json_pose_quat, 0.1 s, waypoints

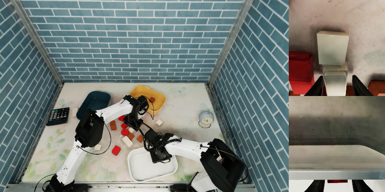R 167 -146 23, 12 2 -99, 26 -97 1, 44. L 347 -3 22, -2 1 -100, -58 -81 1, 49. Camera -133 -62 901, 64 -1 -77, 0 -100 1
{"right": {"position": [0.167, -0.146, 0.023], "rotation": [0.002, -0.990, -0.130, -0.060], "gripper": 0.044}, "left": {"position": [0.347, -0.003, 0.022], "rotation": [0.000, 0.952, -0.306, -0.010], "gripper": 0.049}}

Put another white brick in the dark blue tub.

{"right": {"position": [0.163, -0.147, 0.039], "rotation": [0.008, -0.990, -0.128, -0.062], "gripper": 0.043}, "left": {"position": [0.345, -0.001, 0.019], "rotation": [-0.001, 0.953, -0.302, -0.011], "gripper": 0.016}}
